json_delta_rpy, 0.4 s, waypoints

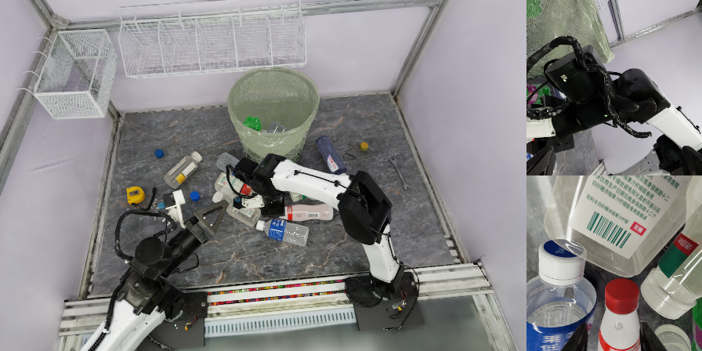R 245 -15 67, -2 -7 -100, 100 -7 -1, 41. L 180 122 272, 66 -75 6, -30 -19 93, 91. Camera -110 32 940, 48 -2 -87, -9 -100 -2

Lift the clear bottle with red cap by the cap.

{"right": {"position": {"x": 4.5, "y": -5.0, "z": -42.0}, "rotation": {"roll": 0.2, "pitch": -0.8, "yaw": 0.0}, "grip": 0.44}, "left": {"rotation": {"roll": 0.1, "pitch": 0.0, "yaw": 0.1}}}
